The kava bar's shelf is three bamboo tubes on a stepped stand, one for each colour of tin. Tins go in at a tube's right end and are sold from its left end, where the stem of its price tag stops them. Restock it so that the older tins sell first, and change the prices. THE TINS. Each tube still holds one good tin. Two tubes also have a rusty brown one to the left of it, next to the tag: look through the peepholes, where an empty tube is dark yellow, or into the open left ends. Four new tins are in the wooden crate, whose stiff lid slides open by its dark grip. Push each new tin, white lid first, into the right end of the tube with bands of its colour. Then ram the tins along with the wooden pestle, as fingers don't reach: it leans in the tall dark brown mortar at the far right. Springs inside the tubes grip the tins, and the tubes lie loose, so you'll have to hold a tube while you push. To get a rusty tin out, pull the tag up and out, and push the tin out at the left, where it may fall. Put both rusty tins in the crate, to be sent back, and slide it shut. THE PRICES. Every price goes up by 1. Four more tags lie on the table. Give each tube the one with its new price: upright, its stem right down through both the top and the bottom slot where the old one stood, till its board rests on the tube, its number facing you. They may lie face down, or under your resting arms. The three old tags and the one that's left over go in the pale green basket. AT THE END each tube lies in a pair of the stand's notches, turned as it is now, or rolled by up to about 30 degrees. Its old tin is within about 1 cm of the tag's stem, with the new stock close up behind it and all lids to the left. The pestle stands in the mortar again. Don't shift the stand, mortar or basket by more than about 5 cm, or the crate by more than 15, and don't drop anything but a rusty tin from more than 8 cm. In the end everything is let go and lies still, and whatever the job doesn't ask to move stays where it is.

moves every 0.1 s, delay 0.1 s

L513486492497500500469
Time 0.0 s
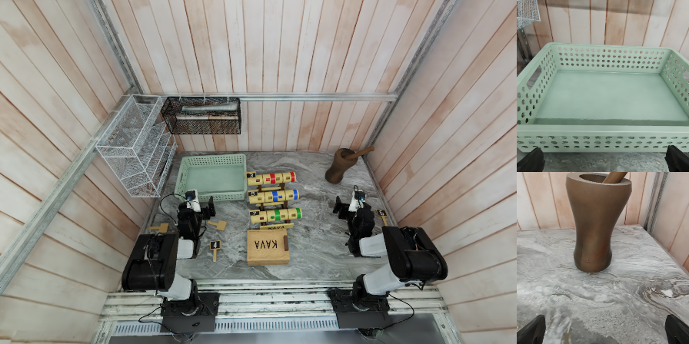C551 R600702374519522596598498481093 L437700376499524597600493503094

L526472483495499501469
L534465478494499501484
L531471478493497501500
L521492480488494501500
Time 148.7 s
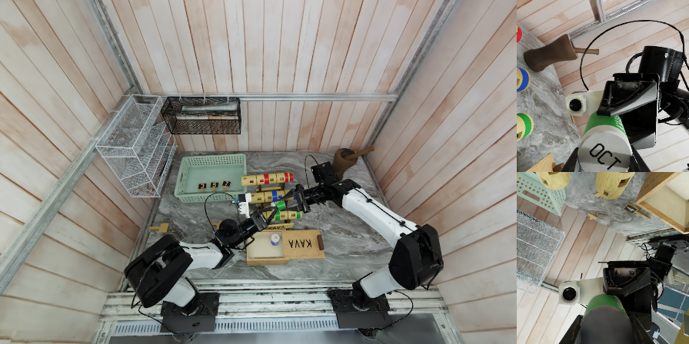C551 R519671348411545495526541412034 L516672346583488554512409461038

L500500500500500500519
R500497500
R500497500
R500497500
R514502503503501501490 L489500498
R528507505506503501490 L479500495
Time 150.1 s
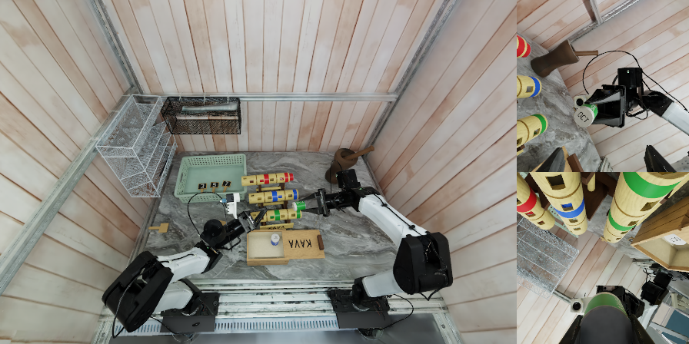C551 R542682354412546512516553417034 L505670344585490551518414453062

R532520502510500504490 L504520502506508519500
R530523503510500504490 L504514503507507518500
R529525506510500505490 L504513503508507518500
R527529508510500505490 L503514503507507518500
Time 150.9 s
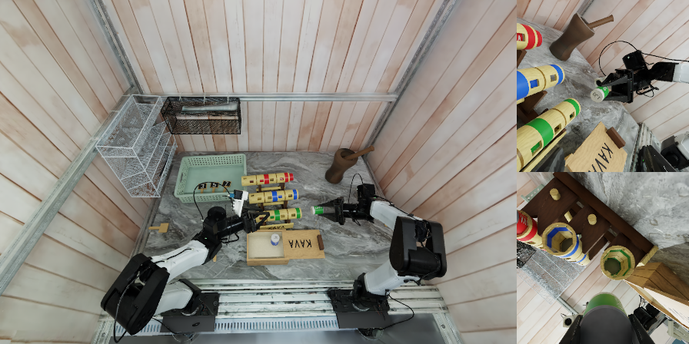C551 R565701359414541529508568427034 L506678346591513540538434436062

R490533513513501505490 L501516502507507517500
R490518513510501505490 L500517503508507520500
R494502512508500504490 L500520504509508522500
R497493510506500504490 L501521505509509524500
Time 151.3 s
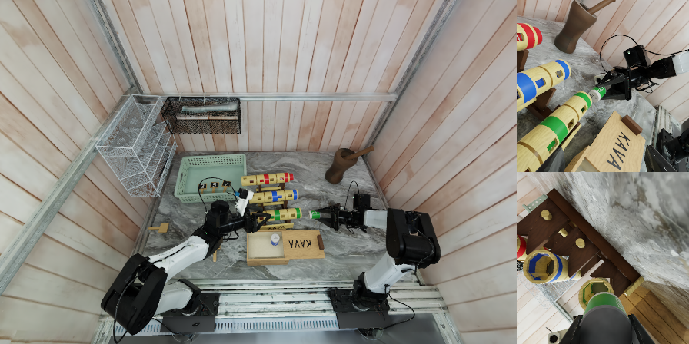C551 R563711360414538534506573432034 L507680346590522537543446428062

R497495504503499504490 L501525504509510525500
R496497500500498504490 L500529503508509527500
R496499497499498504490 L499530502508509527500
R496500496498498503490 L498530502509508527500
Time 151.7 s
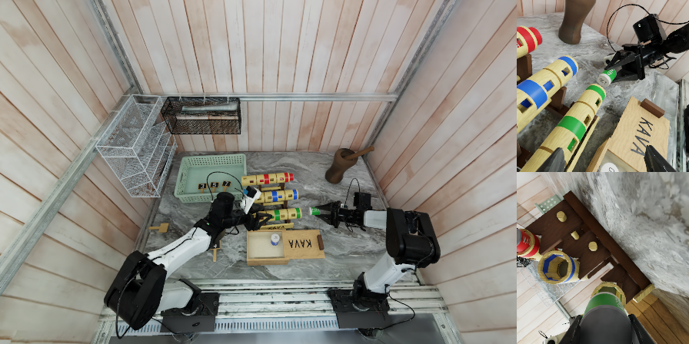C551 R563710363414536537505577436034 L508683349587536534546466418062

R497501497498498503490 L498529502509509527500
R498502497 L498529502509509528500
R499501498 L497528503509508528500
L497527503509508528500
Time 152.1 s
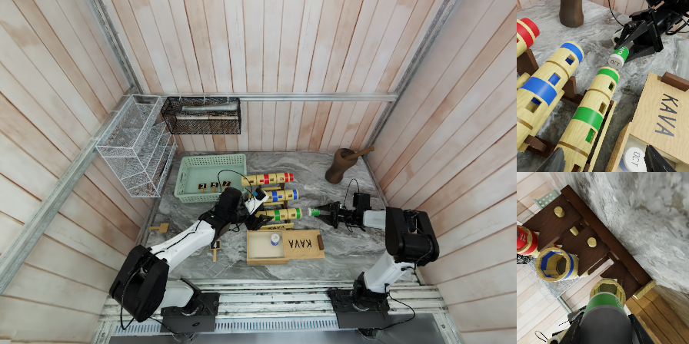C551 R562710362413534535504576435034 L509687350579551533544489411062

L496527503509508528500
L495527503509507528500
L495527503509507527500
L494526503509507527500
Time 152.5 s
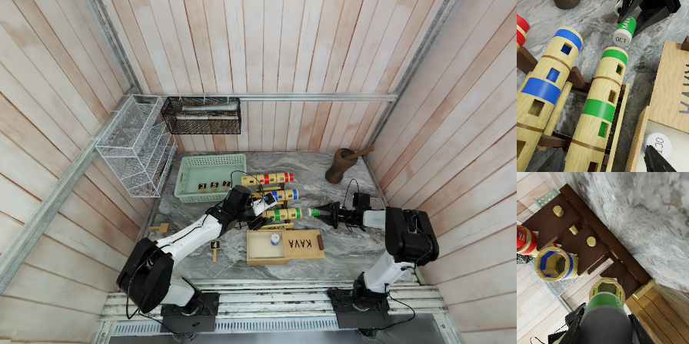C551 R562710362412534534503576435035 L509692352569564534536511407062

L494524505509507526500
L493522505508506525500
L493520504508505523500
L494521504507505522500
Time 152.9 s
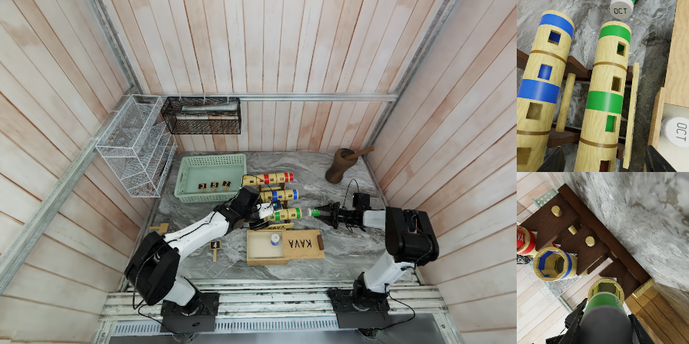C551 R562710362412534534503575434035 L510696353556573538524529407062

L495522505506504521500
L498524508504503517500
L500525509502502514500
L501524508500501510500
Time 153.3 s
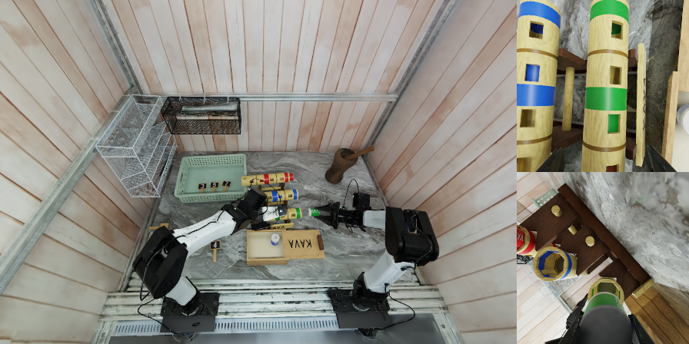C551 R562710362412534534503575434034 L510702355545579542512541409062

L504520509500500506500
L506516509500499503500
L508513509
L507511508
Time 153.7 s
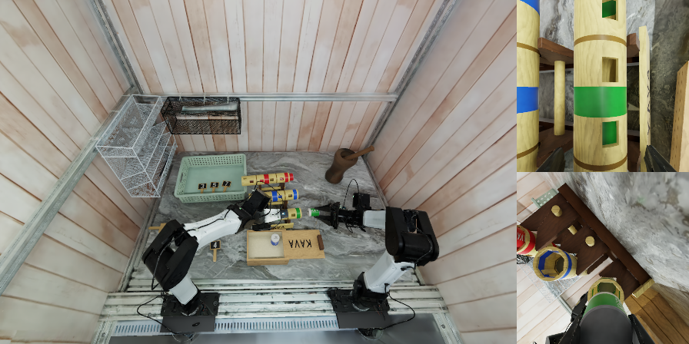C551 R562710362412534534504575434035 L511707356541581542510542410062

L507510508
L506510507
L506510507
L506511506
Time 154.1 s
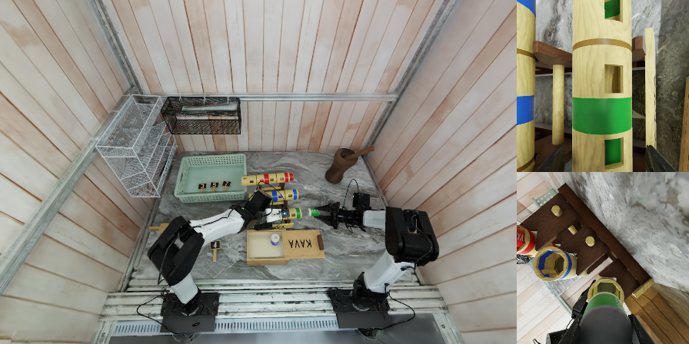C551 R562710362412534534504575434035 L512710358541581542510542410062

L505510505
L504508504
L502506503
L502505502
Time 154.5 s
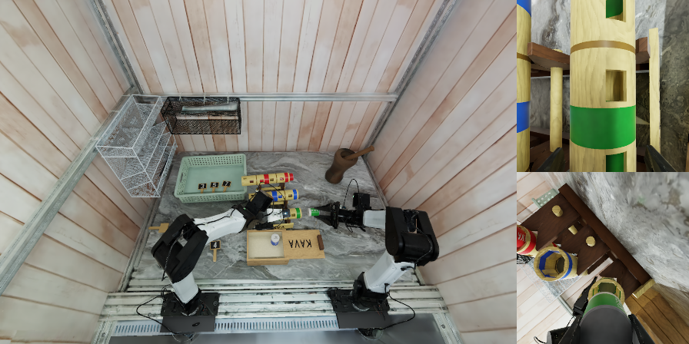C551 R562710362412534534504576435035 L513711359541581543510543410062

L502505502
L501505501
L501505501
L500505500
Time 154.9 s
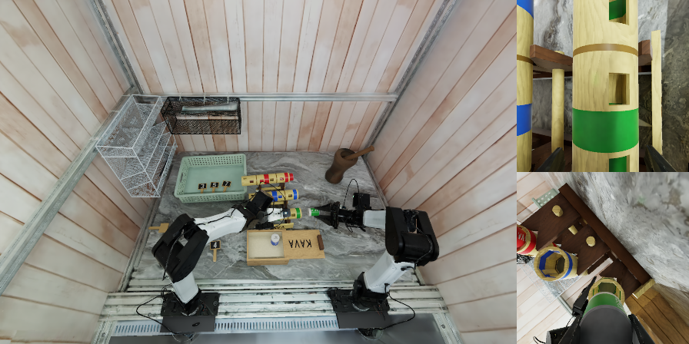C551 R562710362412534534504576435035 L514711360541580543510543410062

L500504499
L499503498
L499502498
L498502498
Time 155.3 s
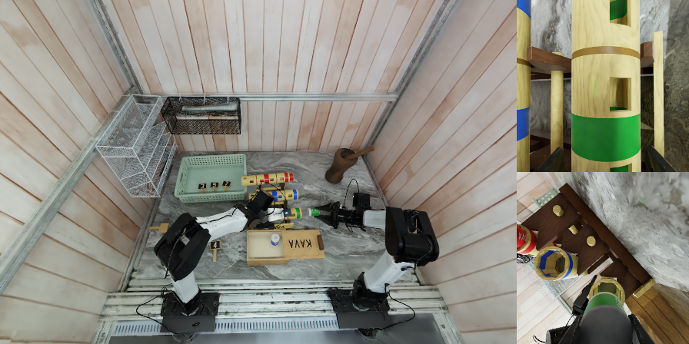C551 R562710362412534534504576435035 L514712360541581543510543410062

L498502499
L499501499
hold
hold
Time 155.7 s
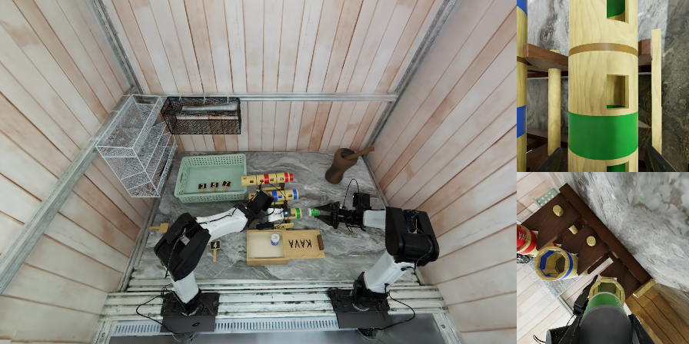C551 R562710362412534534504576435035 L514712360540581542510541410062

hold
R495502500500501499490 L499500501500501499472
R491502500 L499500502500501499472
R489504500499502498490 L499501502500501499486
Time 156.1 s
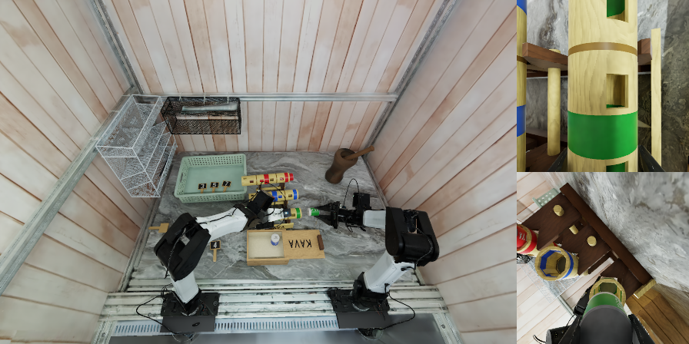C551 R561709363412533534504577436035 L514712360540581542510542410046

R490506497497503499490 L500501500499502498490
R492509497496502499490 L500501500499502498490
R492508498497501499490 L500501500499502498490
R492508499
